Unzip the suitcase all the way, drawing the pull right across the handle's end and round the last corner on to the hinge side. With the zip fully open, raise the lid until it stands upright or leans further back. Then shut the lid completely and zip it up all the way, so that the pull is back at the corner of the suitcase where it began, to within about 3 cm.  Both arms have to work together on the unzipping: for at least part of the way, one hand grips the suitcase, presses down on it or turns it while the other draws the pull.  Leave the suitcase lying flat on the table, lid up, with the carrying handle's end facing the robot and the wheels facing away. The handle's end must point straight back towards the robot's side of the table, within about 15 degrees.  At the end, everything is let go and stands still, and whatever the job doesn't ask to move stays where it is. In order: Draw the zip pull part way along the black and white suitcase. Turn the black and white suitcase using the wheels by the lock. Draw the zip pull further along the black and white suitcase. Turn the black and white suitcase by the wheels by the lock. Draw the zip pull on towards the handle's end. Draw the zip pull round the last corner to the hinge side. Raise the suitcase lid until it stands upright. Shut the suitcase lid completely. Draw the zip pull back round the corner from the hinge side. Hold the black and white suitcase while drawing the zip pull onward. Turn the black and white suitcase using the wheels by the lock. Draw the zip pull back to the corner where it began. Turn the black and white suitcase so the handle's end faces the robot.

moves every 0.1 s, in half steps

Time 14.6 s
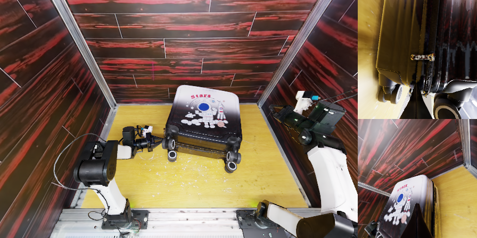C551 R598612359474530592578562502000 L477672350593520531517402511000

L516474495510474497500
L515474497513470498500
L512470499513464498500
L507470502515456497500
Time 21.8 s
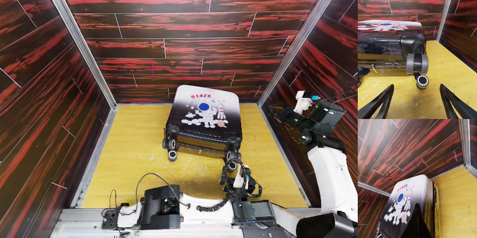C551 R598612359474530592578562502000 L561658304514528595599500486091

hold
L504502505
L508504511498504501500
L512502523
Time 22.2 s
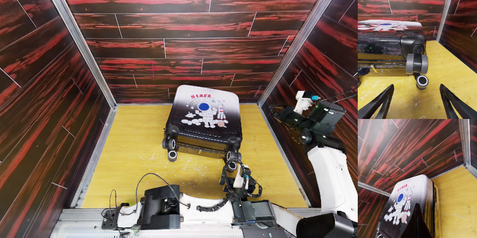C551 R598612359474530592578562502000 L561658304514528595599500486091

L516504533
L516506545496504501500
L516510553494504502500
L517510554494504502500
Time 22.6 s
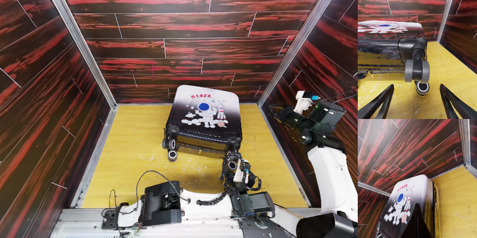C551 R598612359474530592578562502000 L562658310513528595599500486091

L519506550496504501500
L521502542496506498500
L522496536498506497500
L517496527496506495500
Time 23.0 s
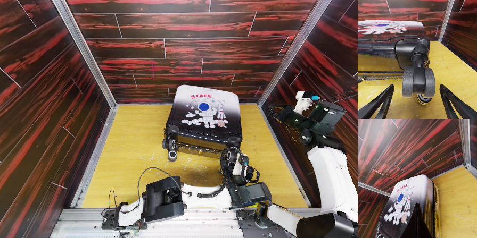C551 R598612359474530592578562502000 L563659316512529595599502487091

L517496520498504497500
L514498512498504497460
L513498508498504497460
L510500507498504497460
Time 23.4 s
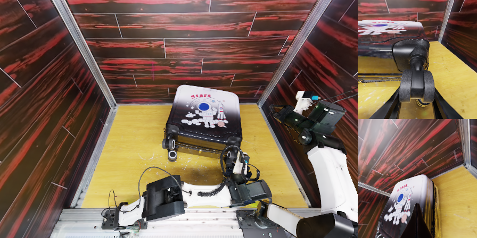C551 R598612359474530592578562502000 L564659318513529595599501486052

L509498509498502497460
L508498507498502497460
L508498507498502497460
L508498507498502497460
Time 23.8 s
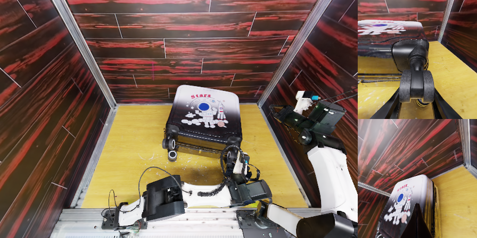C551 R598612359474530592578562502000 L564659318513529595599501486051

L508498507
L506498508
L505498506
L504498505
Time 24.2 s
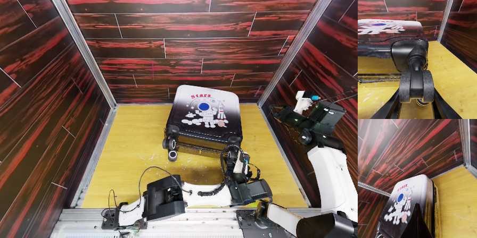C551 R598612359474530592578562502000 L565659318514530594599501485051

L501498504
L501498504
hold
hold
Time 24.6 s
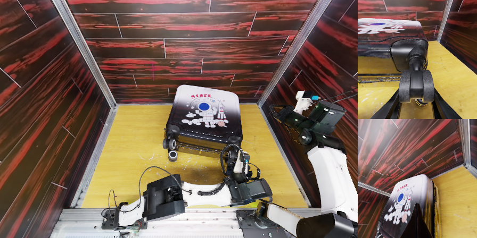C551 R598612359474530592578562502000 L565659318515530594599500485051

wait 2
L494498499
L492496496500500497490
L486498491
L478498487500502497490
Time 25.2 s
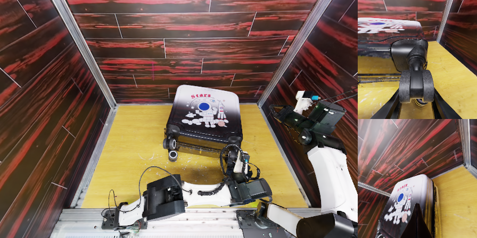C551 R598612359474530592578562502000 L565659318515530594599498485051

L465500479497504500490
L452502471496506505490
L440504465495508511490
L432506461495508511490
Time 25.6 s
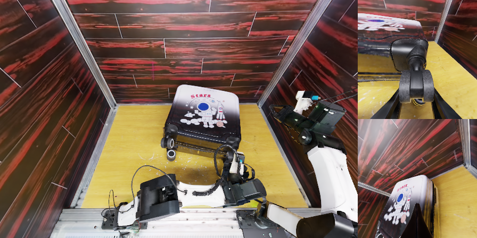C551 R598612359474530592578562502000 L562659317520531593598493481051

L424508457497510512490
L419510453498510514490
L410510452498512514490
L404512454498514514490
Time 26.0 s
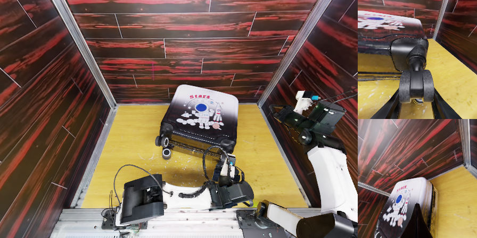C551 R598612359474530592578562502000 L553659313527534590596493473051

L394514453497516517490
L388516455497516517490
L384520461496516518490
L383522462496518518490
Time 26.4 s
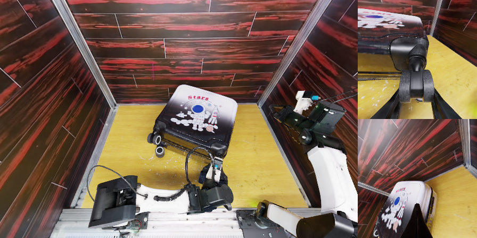C551 R598612359474530592578562502000 L541659308535536586593494464051

L379526467495518521490
L377532471495518524490
L378536475493518525490
L376540476492518526490
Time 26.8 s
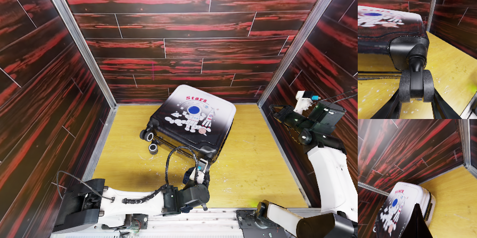C551 R598612359474530592578562502000 L524659305546540579588495452051

L376542479490520527490
L376546479491520529490
L379550480490522530490
L381552480490524530490
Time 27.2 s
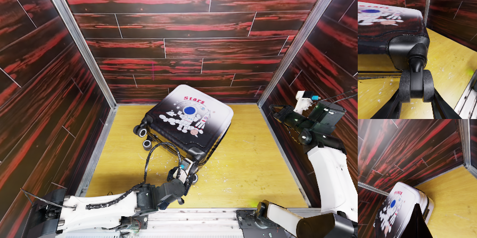C551 R598612359474530592578562502000 L511659303553544573582496443050

L387552481488526528490
L393552479488528528490
L403548479489530525490
L412544478488530524490
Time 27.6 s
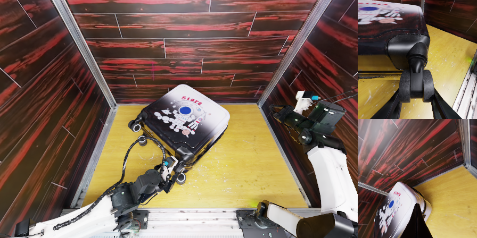C551 R598612359474530592578562502000 L494659305559548565574498433050

R497498500502498499500 L421540481487530519490
R496496501503496500500 L430534482487530517490
R486502508504490505500 L435530486489528515490
R475508513504484512500 L442522488489528513490
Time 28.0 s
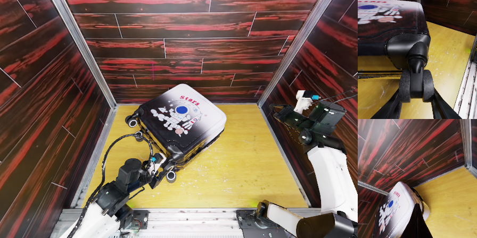C551 R598611359473528592578562504000 L482659307564551558567500426050

R459534532499472523500 L441520491492526513490
R444562546494464532500 L442516492491526511490
R428594565482458540500 L443514497491524511490
R413606574479454545500 L444514498491522511490
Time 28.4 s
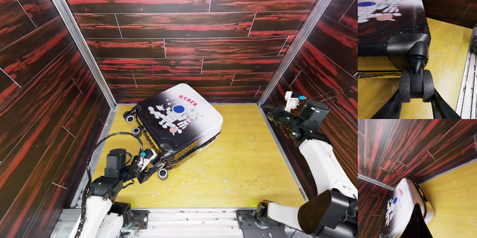C551 R592621367456527586567573511000 L471659311566554551561501421050

R406606581474458546500 L447514502494522512490
R403606581472464543500 L445512503495520514490
R399604576472470540514 L445512506493520515490
R398592574476472538505 L441512508493520515490
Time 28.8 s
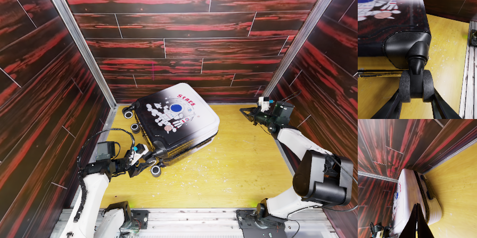C551 R580640379438530573550586507003 L462658315569557546555501416050

R400586560483468537514 L437512512493520518490
R401588548487462539509 L432516512490522520490
R406594527487452539527 L429518517489522523490
R409594512485444541519 L425516520487522522490
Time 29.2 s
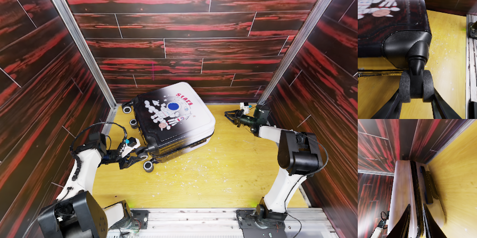C551 R565661388420524555530595502030 L450658322570560537545502411050

R421582501487438539523 L435516516487522519490
R428576493487436537514 L444516508486524518490
R440562489488442531512 L465514496485526516490
R449554485487448527505 L481514484486528515490
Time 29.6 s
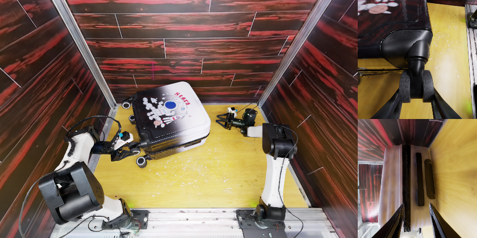C551 R557676391406511532512599500051 L441658328570565530537503407050

R461538484490462517500 L495512479487526512490
R472528488493474510500 L505512476490524510490
R480516490495484506500 L511512475489520508490
R484510492495488504500 L516512471490518507490
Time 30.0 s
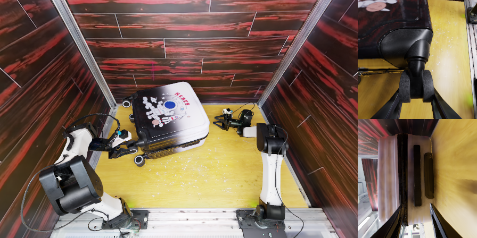C551 R555679391403506521506600500052 L438658330569567528534504406050

R486512491494492502500 L516512468490518507490
R486514491494492502500 L516512468489516505490
R486516491493494500500 L516512468489516505490
R487516492493494500500 L518512470491516504490
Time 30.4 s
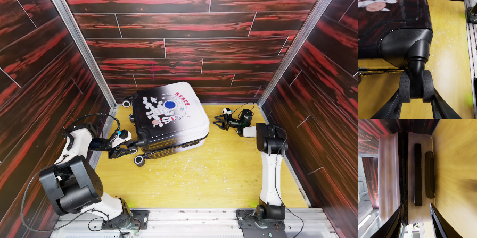C551 R554678390402506520506600500052 L438658330569567528534504406050

R489516491493496500500 L516510471491516504490
R494514495 L516510471491516504490
R498510497 L516510471491516504490
R502506499 L516510471491514501490
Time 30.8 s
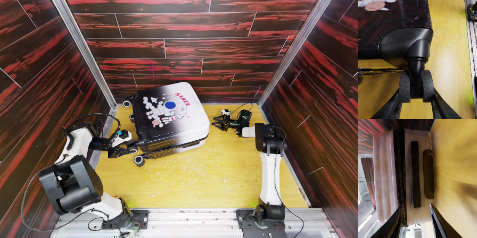C551 R553680390402506518506600497052 L438658330568568527533505406050

L516510471490512500490
L516510471490510500490
L516510471487508499490
L516510471486508498490
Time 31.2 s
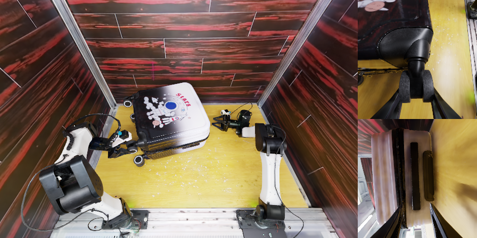C551 R553680390402506518506600497052 L438658330568569527531507405050

L516510471486508498490
R495500506 L507506490494502499490
R488500511498502501500 L498504507503498500490
R477500522 L500504503
R464500532496502501500 L502506499500500500490
R457496539 L502506499
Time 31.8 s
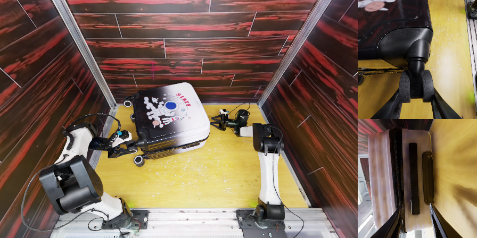C551 R549681392402506517506600497052 L438658330568569527531507405050

R455494540496504498500 L502506499
R457496539494506499500 L502506499
R457502539494508499500 L502506499
R457506539493508500500 L502506499
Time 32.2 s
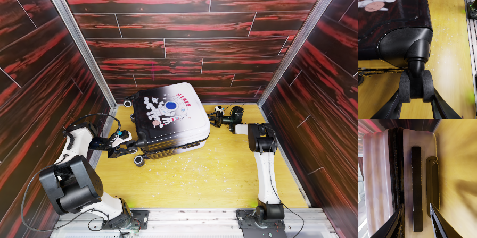C551 R543680396402506516506600498052 L438658330568569527531507405050

R456506537492506499500 L502506499
R453502534492506499500 L502506499
R452498533494506499500 L502506499
R456500527496506501500 L502506499
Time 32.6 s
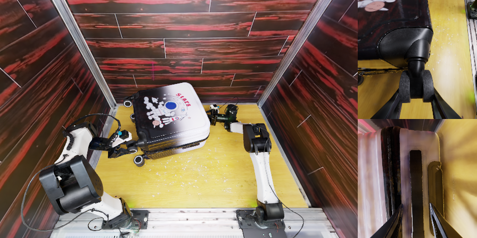C551 R534680401401507516507600498052 L438658330568569527531507405050

R460504524496506501500 L502506499
R473504520496506501500 L502506499
R483500517 L502506499
R489494513 L502506499
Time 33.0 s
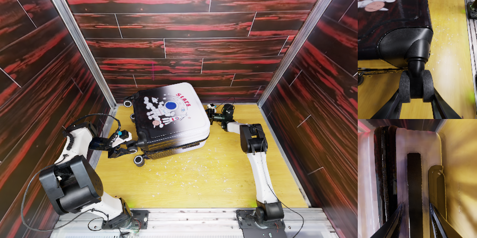C551 R530681403402507517507600498052 L438658330568569527531507405050

R491494509498502501500 L502506499
R493496508498502501460 L502506499
R492496506498502501460 L502506499
R494498505497502500466 L502506499
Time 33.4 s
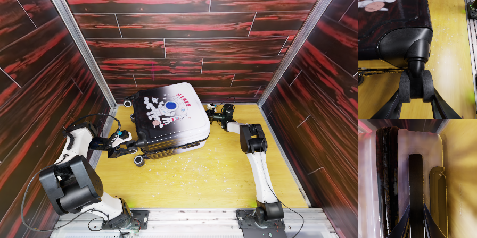C551 R530680403402507517507600499023 L438658330568568527531507405050

R494498505496502501479 L502506499
R494498505496502501478 L502506499
R495498504496502501478 L502506499
R495498504 L502506499
R495498504 L502506499
R495498504 L502506499
R495498504 L502506499
R495498504 L502506499
R495498504 L502506499
R495498504 L502504499
R495498504 L502506499
R495498504 L502506499
R495498504 L502506499
R495498504 L502506499
R495498504 L502506499
R495498504 L502506499
R495498504 L502506499
R495498504 L502506499
R495498504 L502506499
R495498504 L502506499
R506494501494500499490 L510498497497500500490
R513492498 L519490496496500498490
R526488496 L530484498
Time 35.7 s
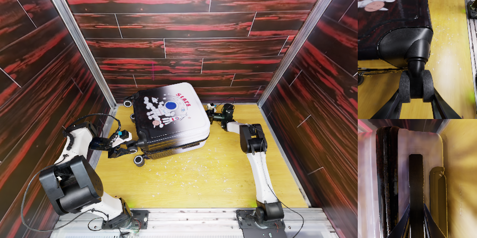C551 R530680403402507517507600499023 L438658330567569527531507405050

R538484494 L540478498
R551482492 L552474497494500492490
R561480488496500498490 L562472497492498486490
R573482484496502498490 L572472497493496480490
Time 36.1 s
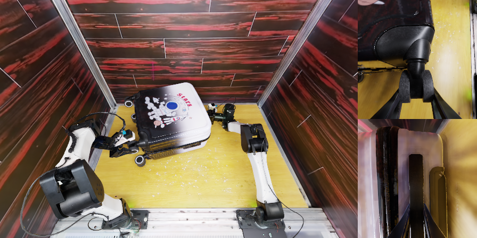C551 R533680403402507517507600499023 L440658330562574525530506405050

R577482481 L576470496493494478490
R582484480496504498490 L582470497495494476490
R585484477494504499490 L585470497497492475490
R594486476493506498490 L593470499498492474490
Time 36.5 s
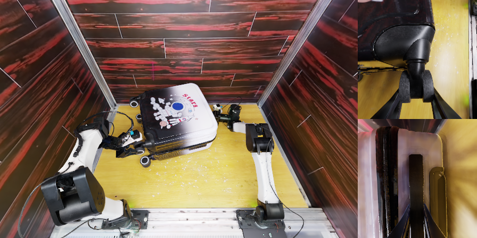C551 R542680401402508518508600500023 L448658329561576523529505405050

R600486477493508498490 L599470497499490471490
R606486475493510498490 L605470498498490470490
R607486474492512499490 L608470495498490470490
R602486477492512499490 L604468496495492469490
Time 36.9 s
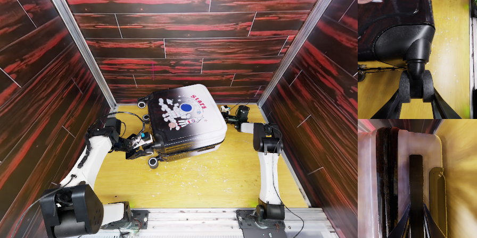C551 R554680398403509521509600500023 L459658327560576524528509404050

R595484480492512499490 L598468495494492468490
R500500500500500500490 L500500500500500500490
R500500500 L500500500500500500490
R492498503 L488498501
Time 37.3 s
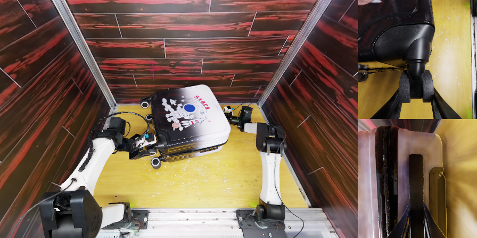C551 R557680397403509521509600500023 L462658328559576525527511404050

R497498502 L494498499
R497498502 L494498499
R498498504 L494498499
L494498499
L494496499
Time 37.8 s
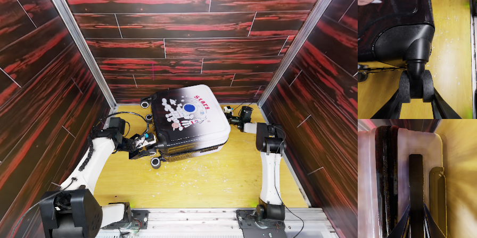C551 R557680397402509520509600500023 L462658328560576525526511404050

L494496499
L494498499
L496496498
L496498498
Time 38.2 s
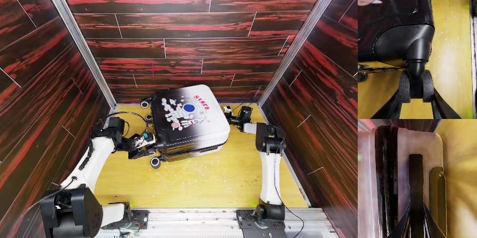C551 R557680397402508520508600500023 L461658328560576525526511404050

L498498497
L499496496
L500498497
L500498497
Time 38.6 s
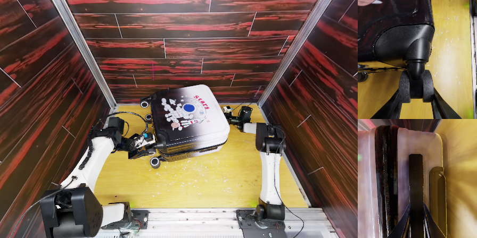C551 R557680397402508520509600500023 L461658328560576525526511404050

L500498497499500498540
L500498497499500498540
L502496499498496497535
L508484514500486490500
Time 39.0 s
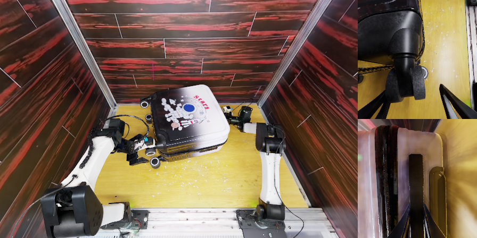C551 R557680397402508520509600500023 L460660325558579519518511402090

L508482521501482487500
L508482521501482487500
L509482519499484488500
L509484513497486490500
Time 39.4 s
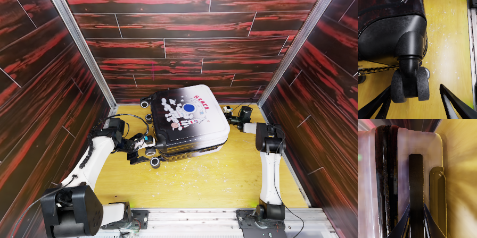C551 R557680397402508520509600500023 L461660326559578522520512403090

L506486505496488491500
L503488500495490494500
L497486492495496496500
L493484488
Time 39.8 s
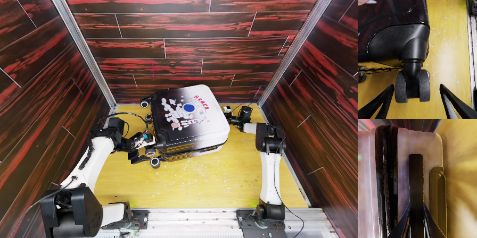C551 R557680397402508520509600500023 L461658327561576523524510403090

L480468483493498498500
L469450481495498496500
L460432502491480487500
L459430515481464477500
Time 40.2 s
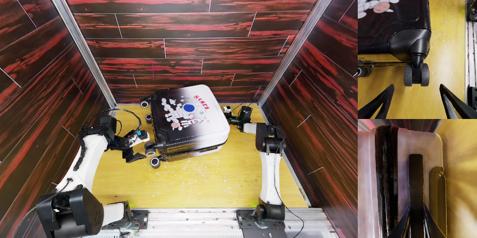C551 R557680397403508521509600500023 L456651327562574527531508405090

L469448540472448466500
L481472559463438456500
L492492568460438452494
L492496578463438453494
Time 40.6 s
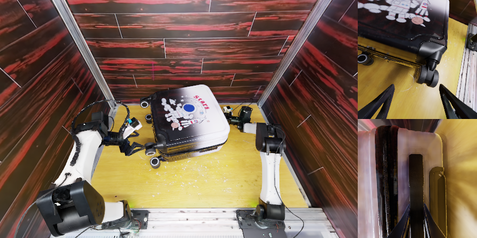C551 R557680397403509521509600500023 L453646334567566534556486418087

L495498581469442454486
L495502581471444454490
L495512581473448456482
L494516584475452456487
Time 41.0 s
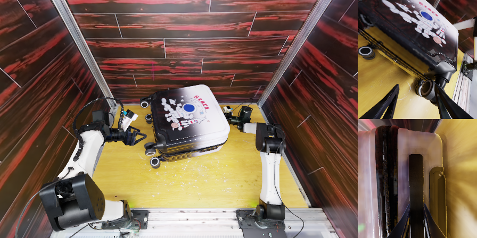C551 R557680397403509521509600500023 L453646345570557544570463439067

L495518585478456457477
L497518587482458459483
L497520587487462458473
L499522587489464458481
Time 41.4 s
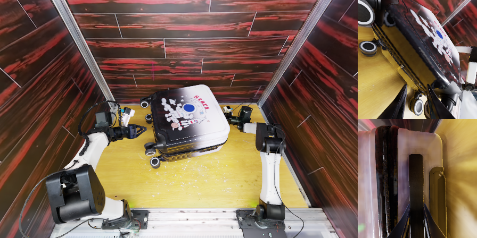C551 R557680397403509521509600500023 L452649353570548552571444456039

L497526584491468457474
L496528582492472459483
L493526575494478458484
L491526569494482455492
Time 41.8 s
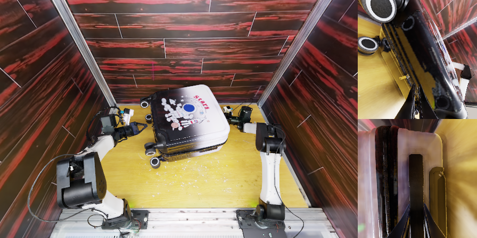C551 R557680397403509521509600500023 L452657364573536559559424473006

L490528557491488450491
L489528550487492448500
L488524541484498447500
L482518533482500449500
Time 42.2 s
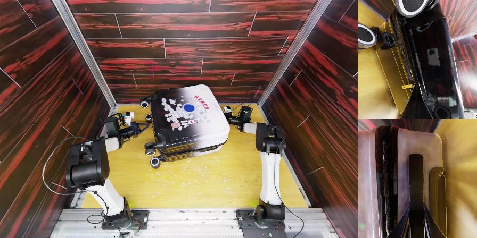C551 R557680397403509521509600500023 L453663369578524557540410483000

L479514525482500451500
L480512520481502454500
L482510516482504461500
L481510511481504464500
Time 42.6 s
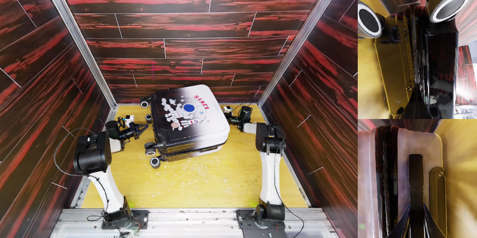C551 R557680397403509521509600500023 L451668372584511553516401496000

L482506513487502472500
L482502516492500479500
L484498519498498487500
L483498520500494493500
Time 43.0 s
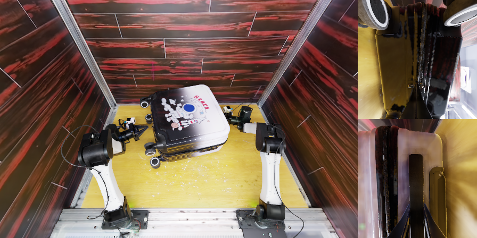C551 R557680397403509521509600500023 L450670372587504549502400506000

L484500519502492496500
L486502518504492499500
L486506518504492499500
L484506519506490501500
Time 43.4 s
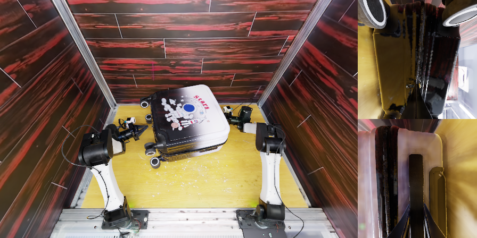C551 R557680397403509521509600500023 L450669372588503548500400507000

L484506519506490501500
L484508519504490502500
L487506517503490500500
L491504514503492500500
